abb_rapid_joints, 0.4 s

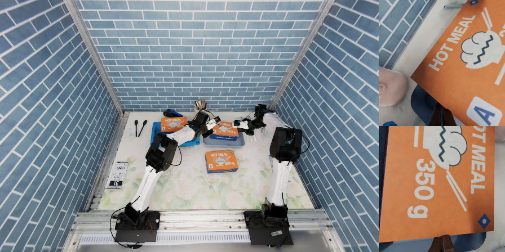R joints -6 132 108 -53 -34 -95, 501 -270 73, 25 53 -81, 96 -5 27, 0. L joints -35 137 106 -8 7 31, 515 -81 88, 57 -54 -62, -82 -46 -34, 0. Camera -131 69 876, 64 -1 -76, -1 -100 1
T_ROB_R: MoveAbsJ [-6.4,131.9,108.2,-53.1,-34.3,-95.2], vmax, fine, tool0;
T_ROB_R: g_MoveTo 0.0;
T_ROB_L: MoveAbsJ [-34.6,136.7,106.5,-8.1,6.6,31.4], vmax, fine, tool0;
T_ROB_L: g_MoveTo 0.0;

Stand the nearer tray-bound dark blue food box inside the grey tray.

T_ROB_R: MoveAbsJ [-3.5,135.6,106.9,-48.6,-34.7,-93.4], vmax, fine, tool0;
T_ROB_L: MoveAbsJ [-35.3,142.0,103.2,-3.7,10.7,32.4], vmax, fine, tool0;
